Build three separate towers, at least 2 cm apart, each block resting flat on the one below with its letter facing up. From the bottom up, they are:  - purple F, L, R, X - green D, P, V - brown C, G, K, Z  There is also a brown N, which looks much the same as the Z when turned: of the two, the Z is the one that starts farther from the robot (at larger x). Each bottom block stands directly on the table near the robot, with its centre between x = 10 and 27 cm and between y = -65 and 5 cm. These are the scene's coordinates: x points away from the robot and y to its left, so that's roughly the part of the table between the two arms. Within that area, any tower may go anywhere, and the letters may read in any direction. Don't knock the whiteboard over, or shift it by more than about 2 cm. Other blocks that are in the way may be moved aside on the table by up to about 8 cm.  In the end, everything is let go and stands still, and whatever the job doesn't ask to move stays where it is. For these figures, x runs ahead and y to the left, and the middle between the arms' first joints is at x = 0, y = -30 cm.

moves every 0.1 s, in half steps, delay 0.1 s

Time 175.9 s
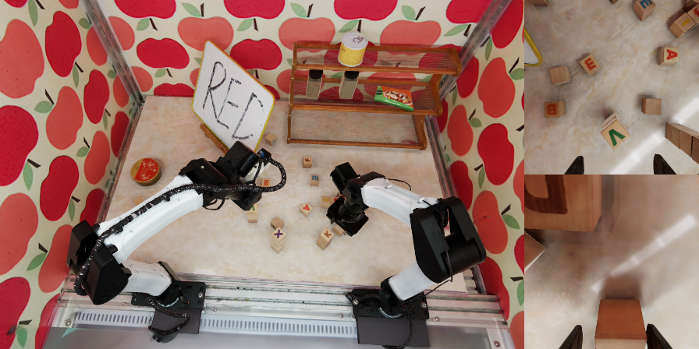C560 R557733337493600497569503428048 L490694347531588534571502430048

R501518494496500497500
R501514496
R500508500
R500506502
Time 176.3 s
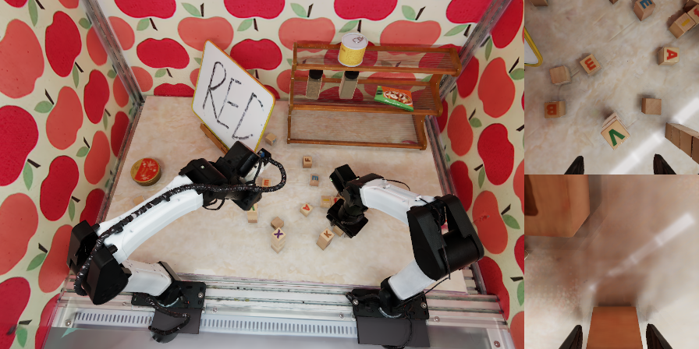C560 R558735337494600496569501428048 L490694347531588534571502430048

R500506502
R500506502
R500506502
R500504502
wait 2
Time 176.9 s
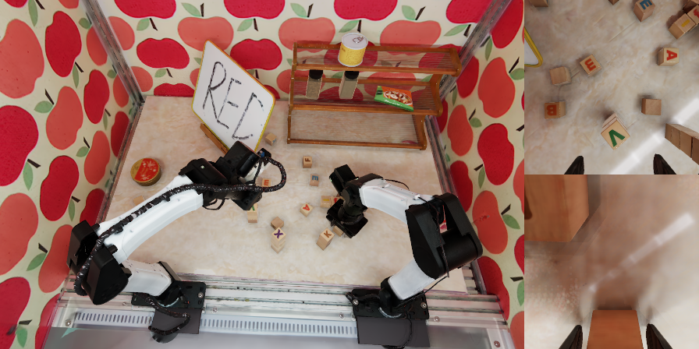C560 R558735337494600496569501428048 L490694347532588535571502430048

hold
R500500500500500500468
R500500500500500500469
R500500500500500500483
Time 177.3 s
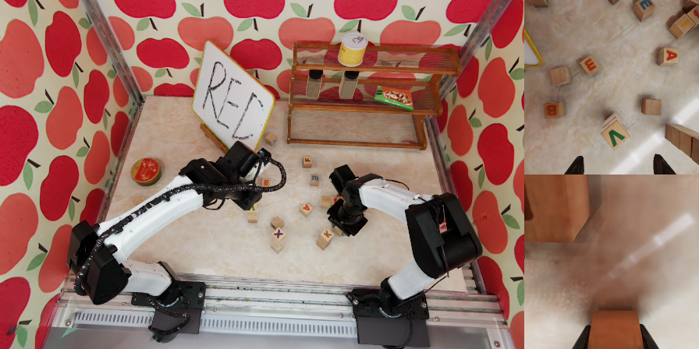C560 R558735337494600496569501428030 L490694347532588535571502430048

R500500500500500500488
R500500500500500500488
R500500500500500500488
R505484493496500497490
R511470486493500495490
R509448494502496490490
R506430509512494488490
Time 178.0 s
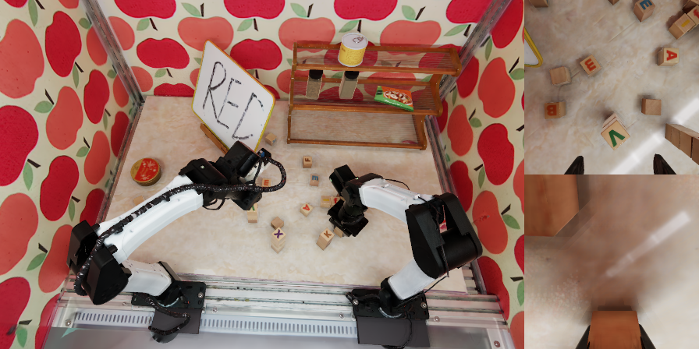C560 R558734335496600492569497428030 L490694347532588535571502430048

R515426527528488483490
R530430536535486476490
R549446542539482469490
R560454550541480465490
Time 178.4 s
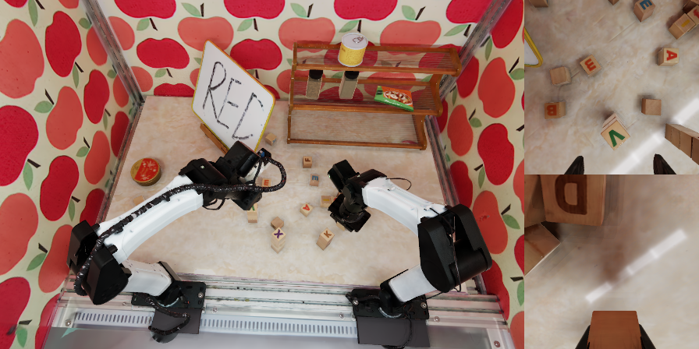C560 R560725339505600507574501432030 L490694347532588535571502430048

R568464558543478466490
R574472561545478466490
R580482558545478468490
R584484561544482470490
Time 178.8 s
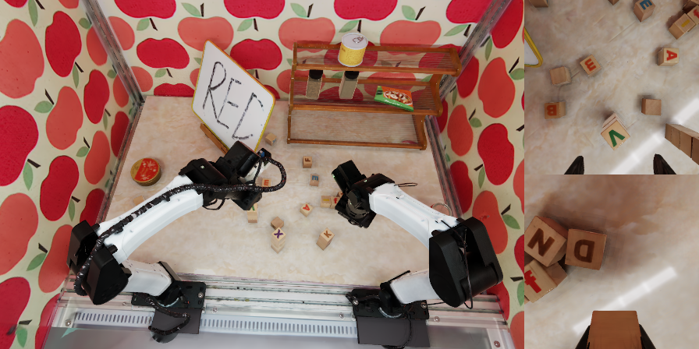C560 R569723344518595524581500441030 L490694347532588535571502430048

R583484569548480471490
R579482576552478471490
R576482584556476472490
R573478587559476471490
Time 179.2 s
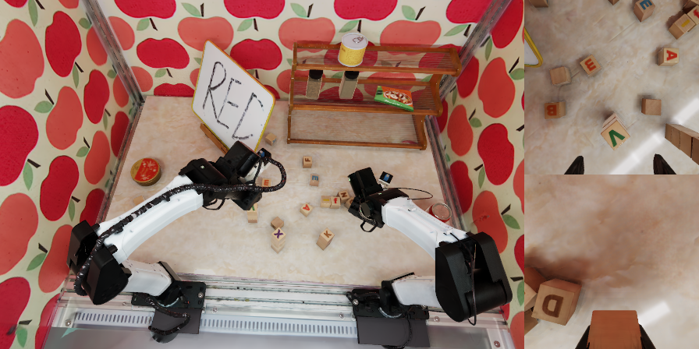C560 R582726349526587542585499448030 L490694347532588535571502430048

R566476590563476471490
R562474591564476474490
R541464581555480480490
R532462579554480482490
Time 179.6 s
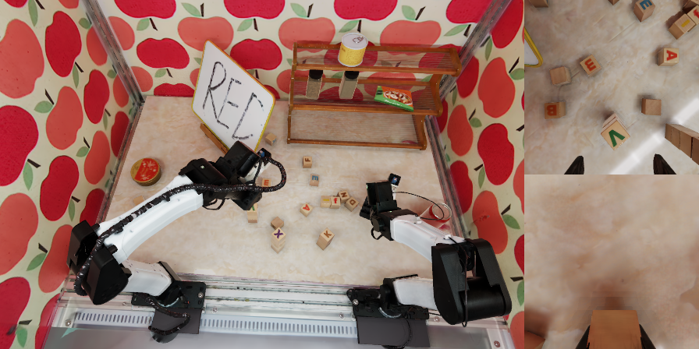C560 R592730355531574559589498455030 L490694347532588535571502430048

R524466576556478484490
R523474559549482487490
R515476552543484488490
R502466551542486492490
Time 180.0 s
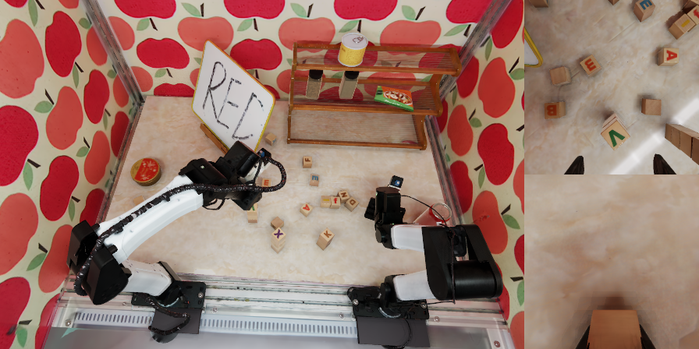C560 R596733360530563571593499462030 L490694347532588535571502430048

R502474541536488493490
R504478531532492494490
R504480523525492497490
R503486517519494497490
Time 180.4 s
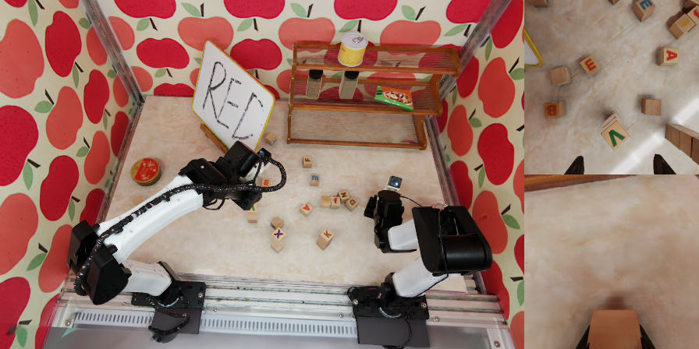C560 R596733364529553579594500465030 L490694347532588535571502430048

R502492513513496498490
R500498510509496498490
R501500506506498499490
hold
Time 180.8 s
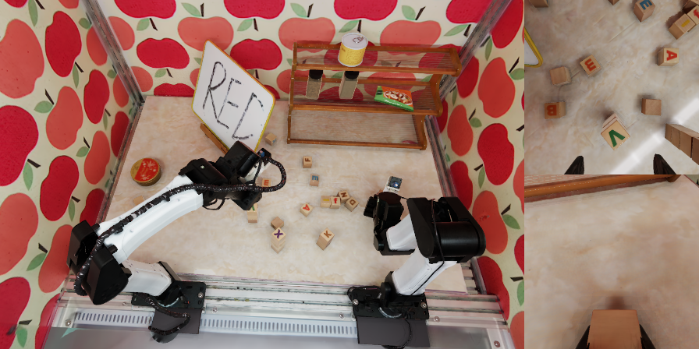C560 R596733365529550582594501466030 L490694347532588535571502430048

hold
hold
hold
R500500498500496500519
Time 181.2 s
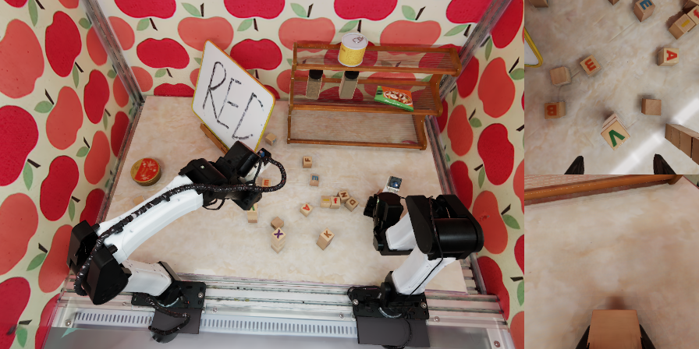C560 R596733365529549582594502466030 L490694347532588535571502430048

R502500498500498500519
R502498500500498500514
R501494504
R501492506
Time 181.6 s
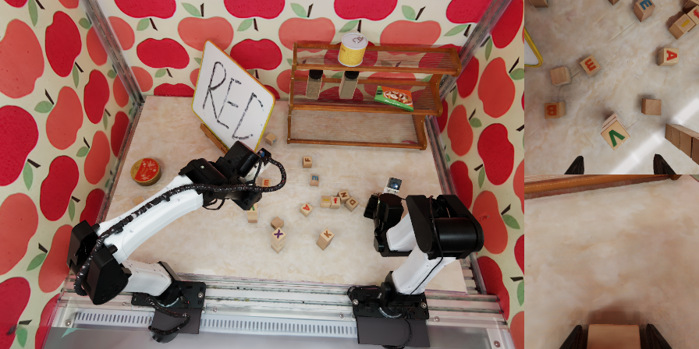C560 R596734364527551582595501468048 L490694347532588535571502430048

R501492506
R501496494496500499500
R501498484486500499500
R500496480477500502500
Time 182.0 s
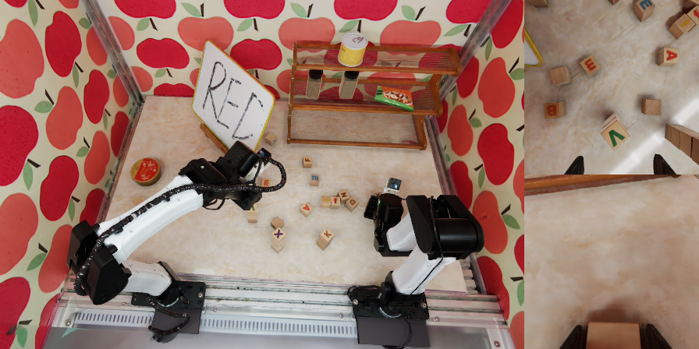C560 R596735363527553581595500468048 L490694347532588535571502430048

R498496477473500505500
R496500479461500511500
R495508475452500515500
R496502479450500519500
